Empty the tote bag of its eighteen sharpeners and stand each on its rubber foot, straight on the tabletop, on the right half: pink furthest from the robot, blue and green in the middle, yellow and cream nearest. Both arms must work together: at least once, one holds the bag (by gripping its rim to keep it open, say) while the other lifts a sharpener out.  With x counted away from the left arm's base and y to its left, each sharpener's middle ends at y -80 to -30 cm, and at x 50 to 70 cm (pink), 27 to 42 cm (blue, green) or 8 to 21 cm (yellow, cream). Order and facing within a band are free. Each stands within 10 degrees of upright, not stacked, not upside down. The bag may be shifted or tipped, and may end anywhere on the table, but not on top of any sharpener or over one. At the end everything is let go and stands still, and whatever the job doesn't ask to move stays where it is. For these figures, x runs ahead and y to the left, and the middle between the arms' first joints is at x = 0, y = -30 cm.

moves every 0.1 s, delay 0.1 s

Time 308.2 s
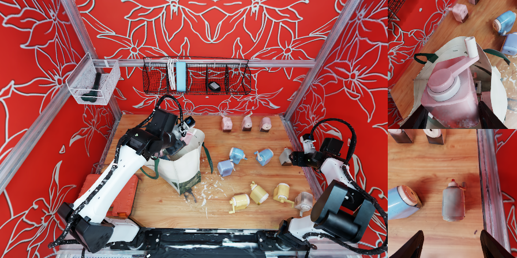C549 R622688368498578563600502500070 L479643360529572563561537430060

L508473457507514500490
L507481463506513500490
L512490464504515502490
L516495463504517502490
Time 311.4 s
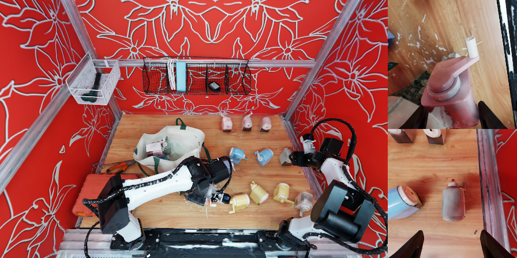C549 R622688368498578563600502500070 L501687320503599516463516408060

L478516493495504514490
L478516493495504514490
L477517492495504514490
L478514493495504513490
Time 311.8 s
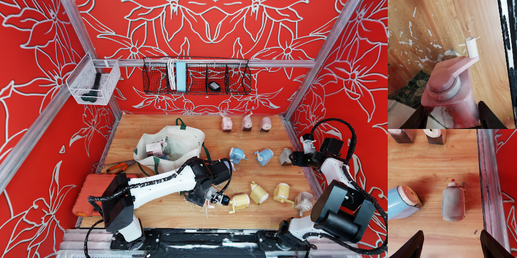C549 R622688368498578563600502500070 L499689320498599515461513409060

L479512493496503512490
L480510493496503511490
L482509493496502509490
L482508493496502509490
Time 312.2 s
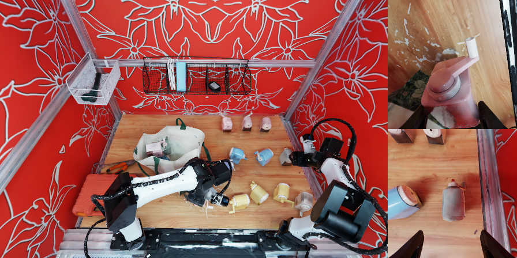C549 R622688368498578563600502500070 L499691320495599514459511409060

L482508493496502509490
L484507493497502508490
L488505495498501506490
L494502498499501503490
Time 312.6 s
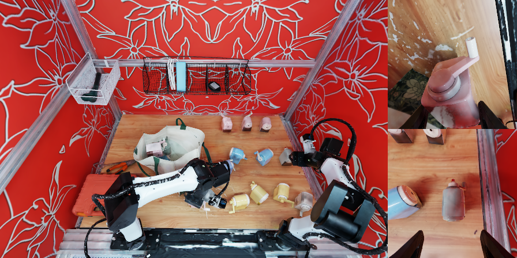C549 R622688368498578563600502500070 L495692319490599512458507410060

L498500499
hold
hold
hold
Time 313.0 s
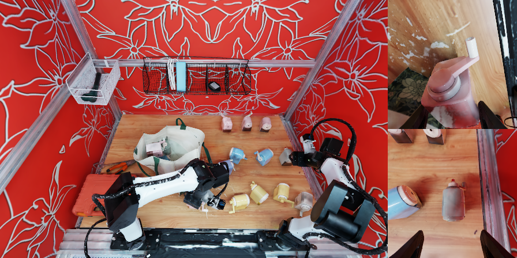C549 R622688368498578563600502500070 L494693318488599511457505410060

L501503500
L501506500
L501511500
L503514501
L505516502
L506516503
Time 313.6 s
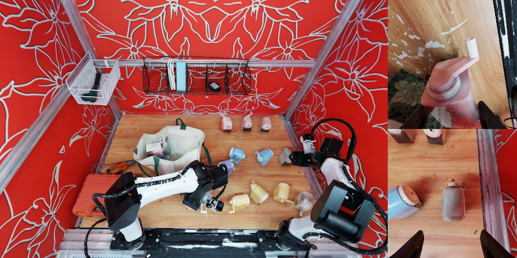C549 R622688368498578563600502500070 L493696318486598511457503410060

L507514503501500497490
L507513503501500497490
L508510504501500497490
L507507503501500497490
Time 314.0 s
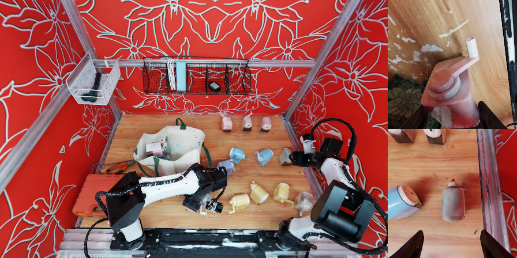C549 R622688368498578563600502500070 L493701318486598511457503410060

L507504503501500497520
L505502502501500497520
L505501502501500497518
L504501502
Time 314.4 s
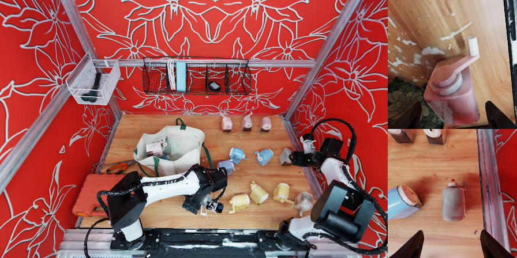C549 R622688368498578563600502500070 L493702318486598511456504410078

L504500501
L503500501
L503494500
L502489499
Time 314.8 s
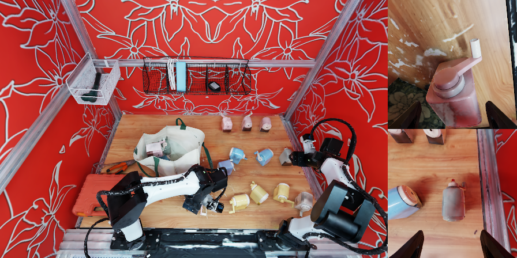C549 R622688368498578563600502500070 L494702318488599512456505410079

L503477498
L504466498
L505454497
L502449495
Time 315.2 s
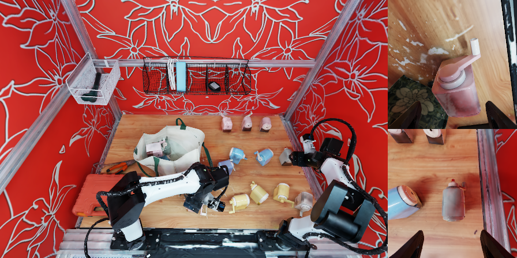C549 R622688368498578563600502500070 L496697319488599512456506410079

L498453493
L495459492
L492473493498498503500
L492484494498498503500
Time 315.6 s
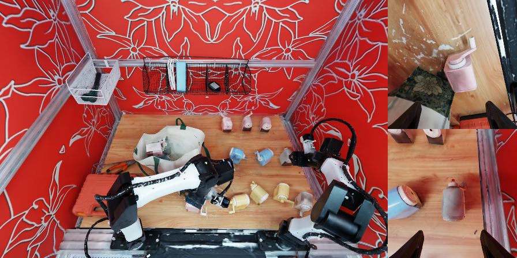C549 R622688368498578563600502500070 L498685318490599513455507411079

L493491495499498502500
L496494497
L498494498
L499494498
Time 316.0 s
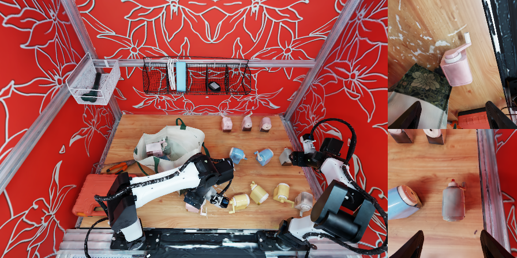C549 R622688368498578563600502500070 L496683317488599511455505411079

L500494498
L501495499
L500497500
L500498500
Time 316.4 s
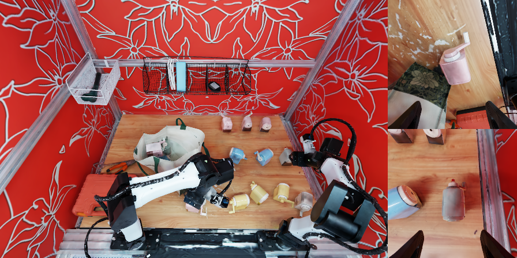C549 R622688368498578563600502500070 L496682317487599511456505410079

hold
hold
hold
hold
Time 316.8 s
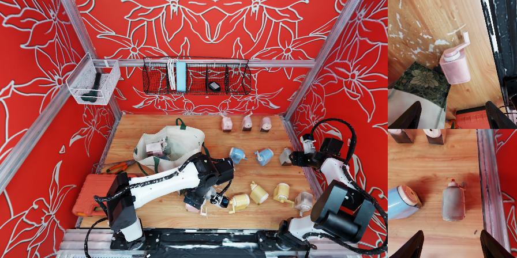C549 R622688368498578563600502500070 L496682317488599511456505410079

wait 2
R486502499497496500505 L503493502501496496500
R472504498494493500505 L505485504503493493500
R460506495492489500500 L506478506504490490500
R453506493491487500500 L505475506505488489500
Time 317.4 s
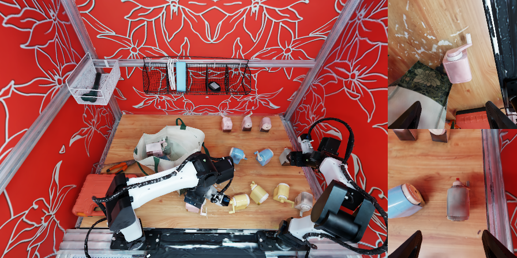C549 R617689369496579561600502504074 L497679317491599513459509409079

R455504490491488500500 L504477506504487489500
R456503488491488499500 L502479507503486490500
R456503486491488499500 L501479509502486490500
R456503485491488499500 L500479510502486489500
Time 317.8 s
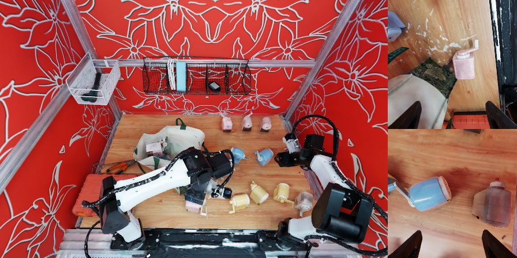C549 R602690368486584553598504519074 L498671319501598518471517406079

R457502483492487499500 L499478510501486488500
R457501482492487499500 L498478510501485488500
R458500481493487499500 L498478511500485488500
R458499480493487499500 L497480512500485489500
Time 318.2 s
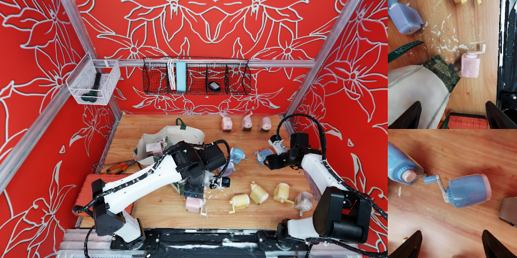C549 R587692364479588544594505534074 L497663322510597521486522404079

R458498479494488499500 L495481512499485489500
R459498479494488499500 L494482513499486489500
R473498484496492499500 L496488509499490492500
R475498483496492499500 L496489510499490492500
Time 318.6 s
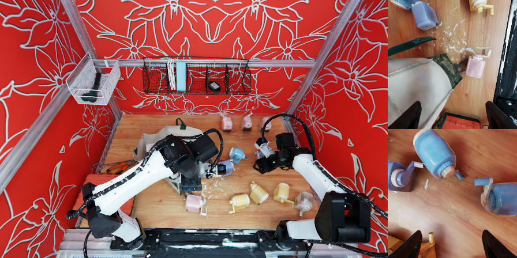C549 R573692359473590535587507549074 L495656326517596524503524403079

R472497482496491499500 L494489511499489492500
R464496478496488499500 L492486515499486490500
R472496483497491499500 L495489512500489492500
R474494483497492500500 L494490512500489492500
